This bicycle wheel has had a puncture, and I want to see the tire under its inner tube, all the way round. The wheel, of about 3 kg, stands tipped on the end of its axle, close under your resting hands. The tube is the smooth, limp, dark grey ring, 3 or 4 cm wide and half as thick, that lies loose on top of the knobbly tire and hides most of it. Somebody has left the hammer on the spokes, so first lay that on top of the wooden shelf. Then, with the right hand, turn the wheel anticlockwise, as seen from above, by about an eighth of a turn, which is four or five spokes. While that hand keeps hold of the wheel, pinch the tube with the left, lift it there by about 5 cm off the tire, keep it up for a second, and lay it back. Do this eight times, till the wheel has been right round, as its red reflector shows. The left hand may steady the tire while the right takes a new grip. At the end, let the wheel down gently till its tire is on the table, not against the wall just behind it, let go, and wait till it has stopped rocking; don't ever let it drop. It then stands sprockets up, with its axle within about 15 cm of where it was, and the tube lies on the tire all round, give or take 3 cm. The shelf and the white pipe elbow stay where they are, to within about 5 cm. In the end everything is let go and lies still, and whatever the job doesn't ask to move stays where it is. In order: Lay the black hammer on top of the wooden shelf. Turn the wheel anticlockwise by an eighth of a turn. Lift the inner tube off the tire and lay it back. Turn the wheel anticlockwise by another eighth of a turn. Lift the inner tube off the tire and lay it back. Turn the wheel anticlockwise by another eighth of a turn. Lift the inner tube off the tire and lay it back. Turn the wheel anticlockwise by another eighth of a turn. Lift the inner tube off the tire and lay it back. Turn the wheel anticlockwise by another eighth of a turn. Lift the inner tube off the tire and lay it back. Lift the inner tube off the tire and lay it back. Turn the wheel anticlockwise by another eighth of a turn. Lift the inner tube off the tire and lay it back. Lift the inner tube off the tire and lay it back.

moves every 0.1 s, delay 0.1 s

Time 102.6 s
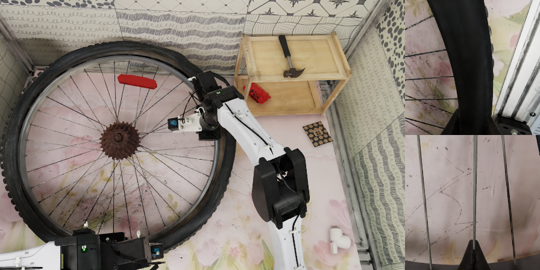C561 R504694364484597520490478597003 L454693275503598521512521403028

L495521502
L495518502
L495515502
L495515502499500503500
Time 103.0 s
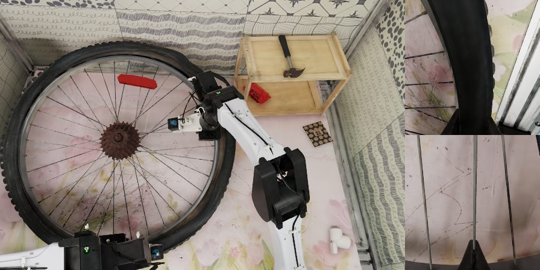C561 R504694364484597520490478597003 L454697275504598522512521403028

L494515501499500503500
L494515501499500503500
L494515501499500503500
L494514502499500504500
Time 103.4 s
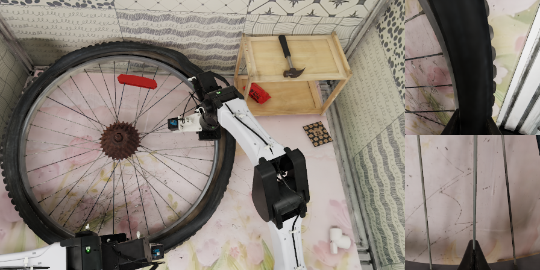C561 R504694364484597520490478597003 L454699275504597522512521403028

L494513501499500504500
L494511501499500504500
L493510500499500504500
L492510500499500504500
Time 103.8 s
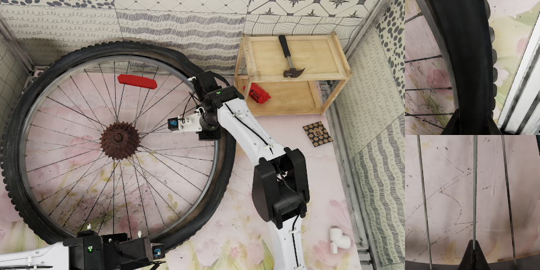C561 R504694364484597520490478597003 L454700276504597522512521403028

L492510500499500504500
L492509500499500503500
L493506500499500503500
L495503499
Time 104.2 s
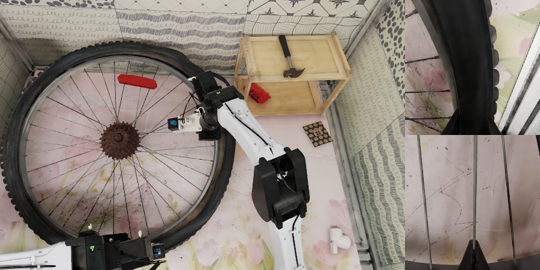C561 R504694364484597520490478597003 L454702276504597522512521403028

L495502499
L495502499
L495502499
L495502499
L495501498
L495501498
L496501498
L496501499
L496501499
L496501499
L496501499
L496501499
L496501499
L497501499
L498500499
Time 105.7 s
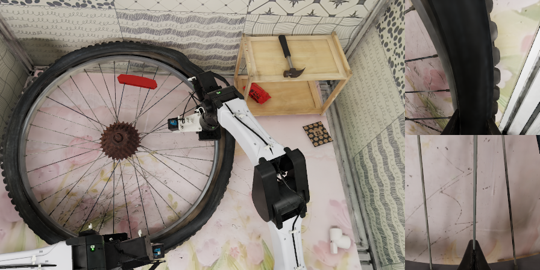C561 R504694364484597520490478597003 L454702276503598522511521403028

hold
hold
hold
L503499500
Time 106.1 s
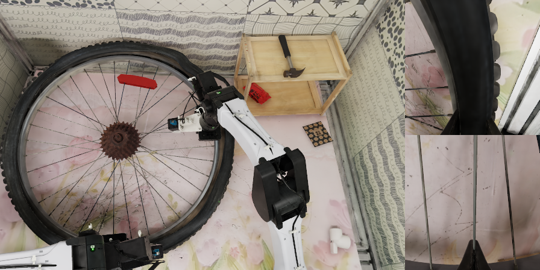C561 R504694364484597520490478597003 L452702276501598521511521403028

L503499501
R500498500500500500530 L502500501
R500496499500500500530 L501501500500500500500
R498482496500500500519
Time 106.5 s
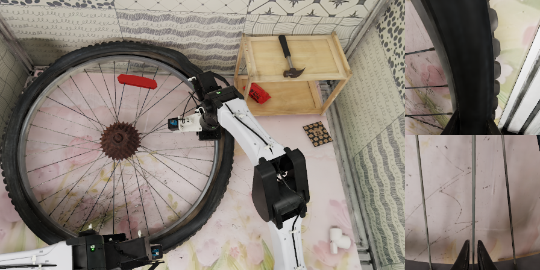C561 R504695364484597520491478597021 L452703276500598521511521403028

R496468492 L502500501
R494453487 L502500501
R492444480501499502500 L502500501
R492449465500506504500 L502500501
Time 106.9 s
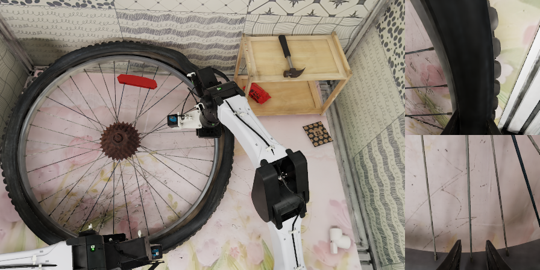C561 R504689363485597520492479597031 L452703276500598521511521403028

R494452455501513506500 L502500501
R493464443501522508500 L502500501
R490477439502529509500 L502500501
R483492441503534510500 L502500500
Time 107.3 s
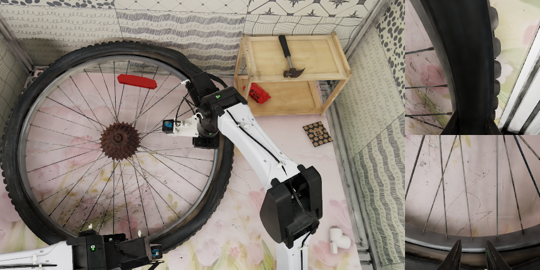C561 R502681347486597518506482598031 L452703276500598521511521403028

R478499447504538512500 L502500501
R478505459505537512500 L502500501
R480507469506535513500 L502500500
R485507484507528511500 L502500500
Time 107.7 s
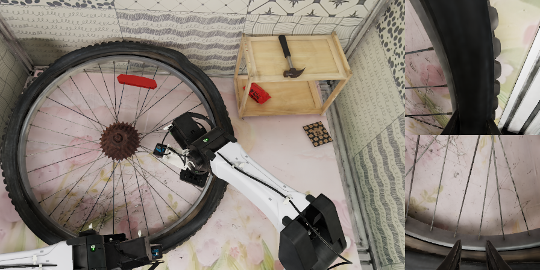C561 R497686326489597520536485592031 L452703276500598521511521403028

R489505492507521510500 L502500500
R491496502507513509500 L502500501
R492488506507507508500 L502500500
R491482507507503507500 L502500500
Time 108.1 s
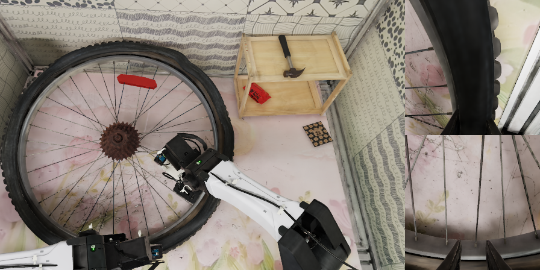C561 R496693321491597523555486582031 L451703276500598521511521403028

R493482505506501506500 L502500500
R494483504506500505500 L502500501
R494483503505499505500 L502500501
R495486502505499504500 L502500500
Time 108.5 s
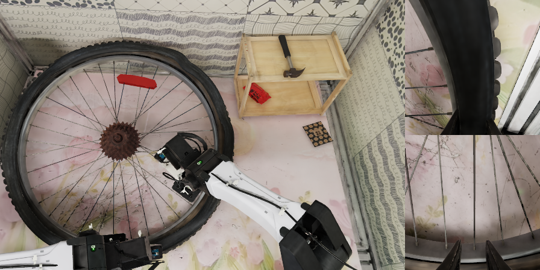C561 R495691322488596526558485580031 L451703276500598521511521403028

R497492501503499502500 L502500501
R498498500 L502500501
R500502500 L502500500
R501502500 L502500500
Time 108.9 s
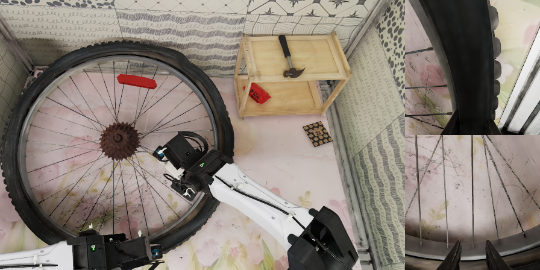C561 R494688323485594530558484580031 L451703276500598521511521403028

R501502500 L502500501
R501502500 L502500501
R501502500 L502500500
R501502500 L502500500
L502499501
L502499501
L502499501
L502499500
R502511500 L502499500
R505522501500500498500 L502499501
R507531502 L502499501
R506534504 L502499501
R502531506 L502500501
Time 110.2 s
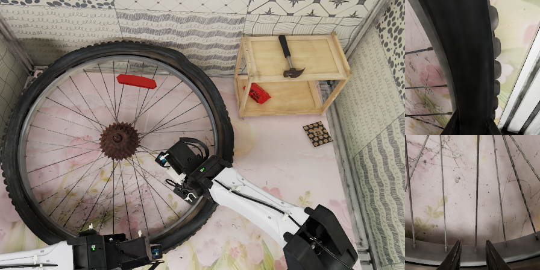C561 R496695321487595529556483581031 L451703276500598521511521403028

R502526508 L502500500
R499515509
R498507508
R498504506
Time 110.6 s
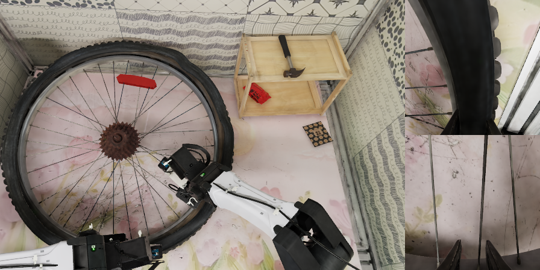C561 R497702321487595529556483581031 L451703276500598521511521403028

R500504504
R501505502
R502504501
R501502500
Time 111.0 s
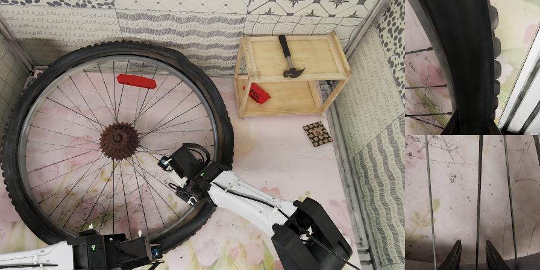C561 R496702323487594530556482581031 L451703276499598521511521403028

hold
hold
hold
R500500500500500501468 L501498500500500499540
R500500500500500501468 L501496499500500499540
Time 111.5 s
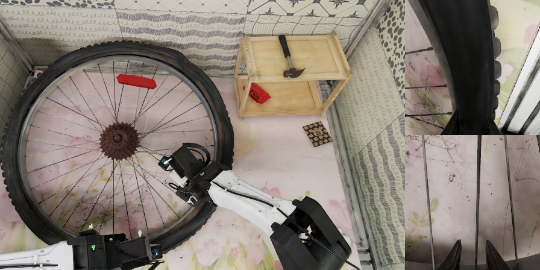C561 R497703323487595530557482581021 L451703276499598521511521403036

R500500500500500501489 L501493497499500499540
R499500498 L500491496499500500527
R503499506499496500500 L500491496499500500518
R506497513500492499500 L500491497499500499505
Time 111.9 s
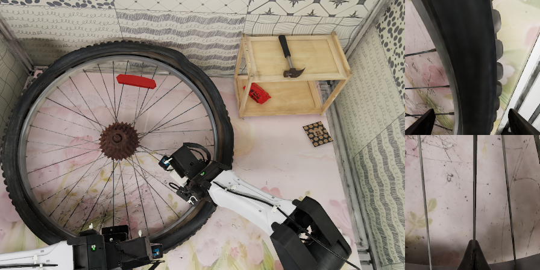C561 R497703323487594531556481580003 L452702276500598522511522403090

R511493528500484497498 L500494497
R514489539501478494498 L500495498
R513485549501473493498 L501496498500500498500
R512483555503470492498 L502497499
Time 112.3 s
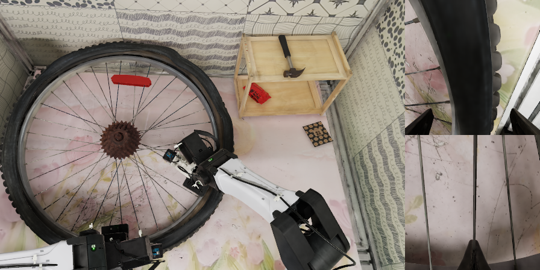C561 R501702331484595526545484588003 L452702276500598522511522403092

R507482558504468492498 L503498499501501498500
R502483559504468492498 L504499500501501497500
R497483557504469493498 L503500500
R493484555504470493498
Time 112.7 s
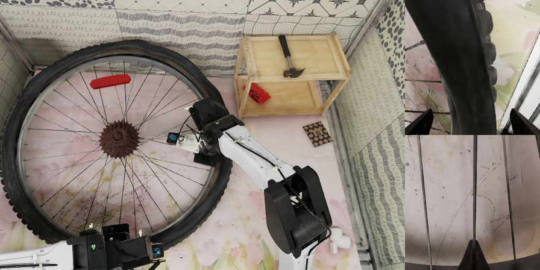C561 R504697349485596522515480597003 L453702276501598522511522403092

R490487546503474495498 L499501499
R489490537501478496498 L499501499
R491494524499485497498 L498501499
R492496514498490498498 L498500498
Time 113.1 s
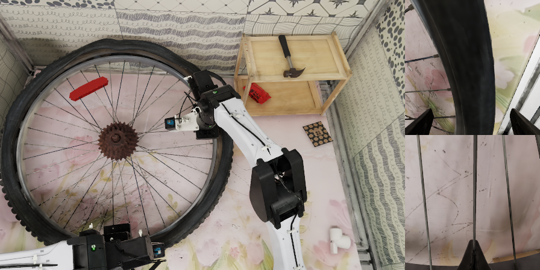C561 R502693366485596522486476596003 L454702277503597522512522403092

R495499504497495499498 L497501498
R498501499497498500498 L497501498
R498502495497500500498 L496501498
R498502496497500501498 L497500498
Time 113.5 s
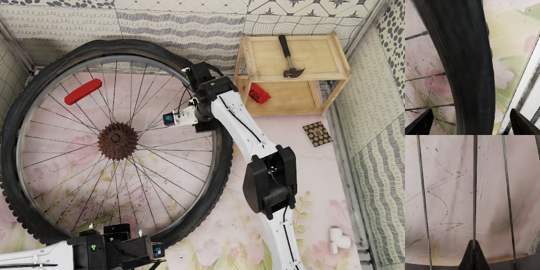C561 R501692370485596522479475595003 L453703276502597522512522403092

R498502496 L498499499
R498502496
R498502496
R498502496
R498502496
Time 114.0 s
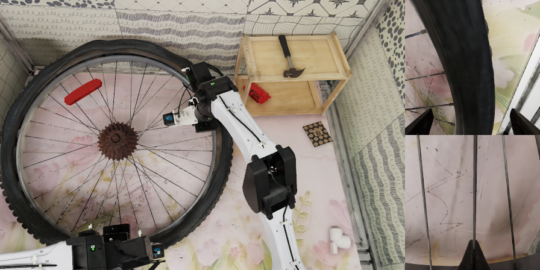C561 R501692370485596522479475595003 L453702276503597522511522403092

R498502496
R498501496
R498501496
R498501496
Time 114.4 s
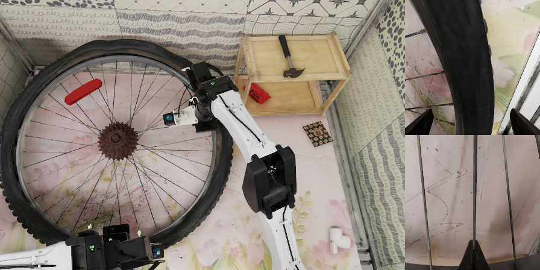C561 R501692370485597521479476595003 L453702276503597522511522403092

R499501497
R499501497
R499500498
hold
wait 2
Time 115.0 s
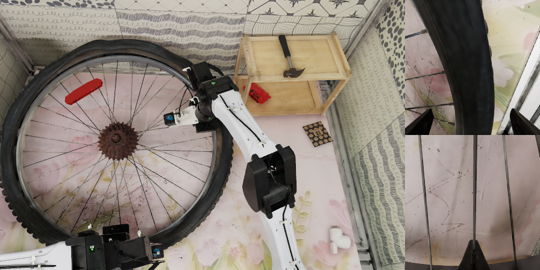C561 R501692369484597520480477595003 L453702276502597522511522403092

hold
hold
hold
hold
L499501499500503500460
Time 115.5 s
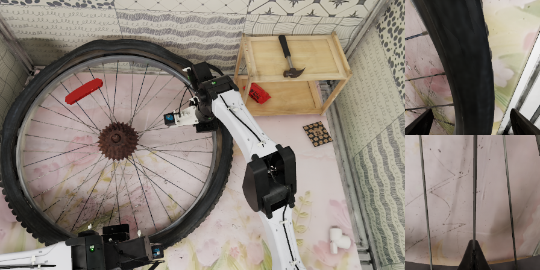C561 R501692369484597519480478595003 L453702276502597522511522403092

L497501498499505501460
L497501499500503500460
L499500500500501500470
L500500500499500500479
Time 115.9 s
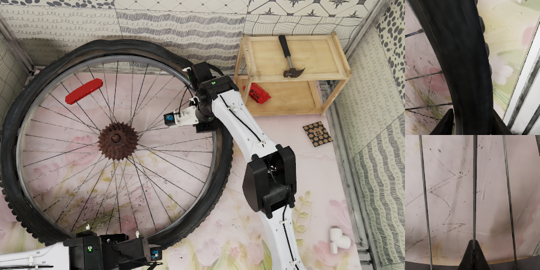C561 R501692369484597519480478595003 L452703276503597522508522403037

L501500500499500500493
L500500500499500500495
L499500499499500501495
L496497497499500502495
L492493496498500504505
L490485494498499504500
